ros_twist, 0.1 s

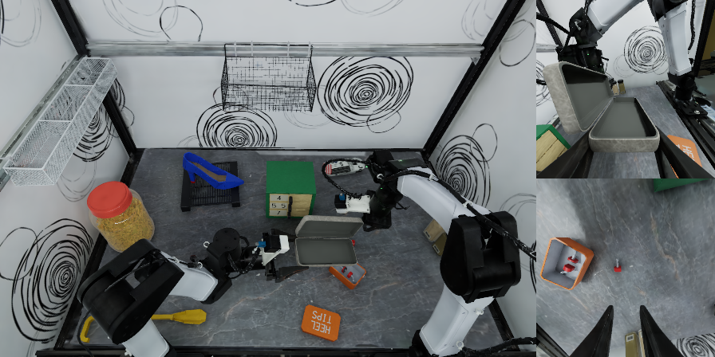R 349 -235 110, 6 8 -100, 98 -21 4, 35. L 217 -26 187, 11 -99 0, -98 -11 -19, 69. Camera -117 58 861, 64 -1 -76, 0 -100 1

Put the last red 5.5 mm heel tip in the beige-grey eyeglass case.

right_twist: {linear: {x: -0.056, y: 0.013, z: -0.072}, angular: {x: -0.05, y: 0.24, z: 0.06}}
right_gripper: {position: 0.034}
left_twist: {linear: {x: -0.053, y: 0.047, z: -0.044}, angular: {x: 0.10, y: 0.15, z: 0.01}}
left_gripper: {position: 0.027}
